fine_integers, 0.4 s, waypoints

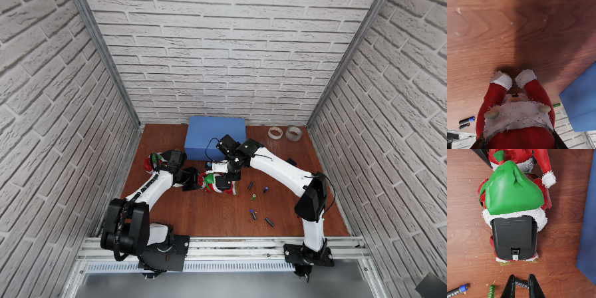R 272 64 166, 13 24 -96, 99 7 15, 14. L 260 192 95, 28 -53 -80, 96 15 24, 47. Camera -135 83 886, 61 1 -79, 7 -100 4
27249,6438,16581,-20554,-22540,-4110,1423,26049,19189,9546,17087,18516,-2728,4744

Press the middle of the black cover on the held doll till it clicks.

26150,6161,18905,-20438,-22661,-3924,1414,25510,19032,13330,17067,18311,-2583,3654
